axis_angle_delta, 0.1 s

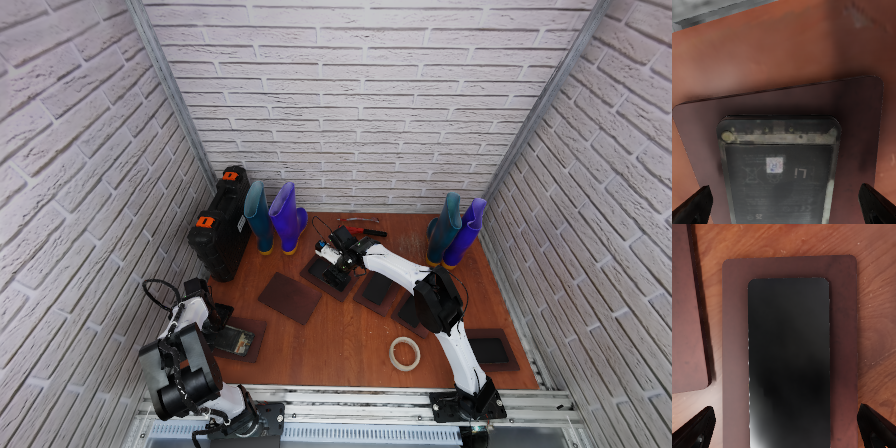R 425 43 69, 25 33 -91, 79 -61 0, 92. L 239 433 35, 5 10 -99, 95 -31 1, 93. Camera -78 74 936, 64 -4 -77, -6 -100 1

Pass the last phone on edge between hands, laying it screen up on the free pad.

right position: 0.0 0.0 0.0; gripper: 9.4
left position: -0.5 -0.3 -0.9; rotation: -0.68 0.69 -0.25 2.0; gripper: 9.4
